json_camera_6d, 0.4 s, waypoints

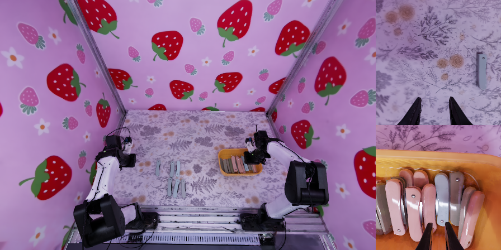R 350 216 895, -10 51 85, 99 1 12, 15. L -310 200 829, 2 31 95, 100 1 -2, 34. Camera 895, 0 -63 -78
{"right": {"position": [0.350, 0.216, 0.895], "rotation": [-0.054, -0.861, 0.506, 0.993, 0.005, 0.115], "gripper": 0.015}, "left": {"position": [-0.310, 0.200, 0.829], "rotation": [0.013, -0.951, 0.309, 1.000, 0.007, -0.020], "gripper": 0.034}}

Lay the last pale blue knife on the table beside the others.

{"right": {"position": [0.354, 0.207, 0.893], "rotation": [-0.076, -0.871, 0.486, 0.985, 0.010, 0.172], "gripper": 0.015}, "left": {"position": [-0.310, 0.200, 0.829], "rotation": [0.013, -0.951, 0.309, 1.000, 0.007, -0.020], "gripper": 0.034}}
